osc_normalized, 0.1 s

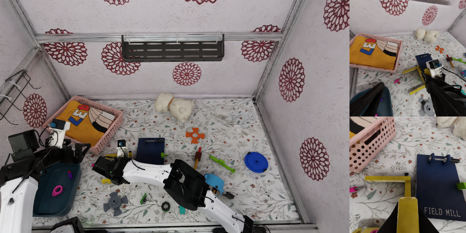R 305 155 68, 71 3 -71, 7 -100 2, 16. L 278 306 259, 75 -34 -57, -32 -94 13, 87. Camera -136 -55 900, 65 -1 -76, -2 -100 0

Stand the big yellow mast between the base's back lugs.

[0.012, -0.002, -0.023, 0.025, -0.006, -0.006, 0.98, 0.000, 0.000, 0.000, 0.000, 0.000, 0.000, -1.00]
